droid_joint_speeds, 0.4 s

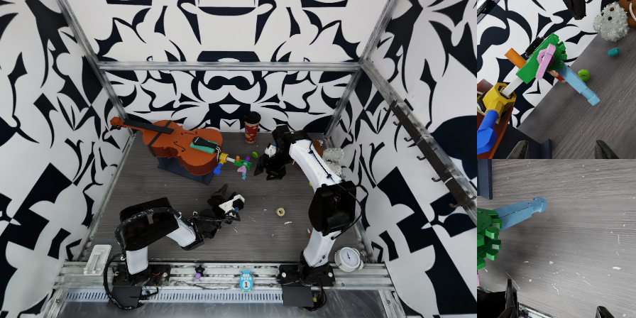R joints 15 104 96 -74 -24 21, 337 -146 177, 2 44 -90, -9 -90 -44, 53. L joints -61 109 30 80 -38 45, 286 -14 137, 91 -41 -1, -30 -64 -70, 45. Camera -137 -39 897, 61 -1 -79, 0 -100 1

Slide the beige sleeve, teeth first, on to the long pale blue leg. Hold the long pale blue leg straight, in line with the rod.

[0.08, 0.02, -0.16, -0.21, 0.38, -0.45, 0.40, 0.04, 0.19, 0.16, 0.02, 0.05, -0.72, 0.49]
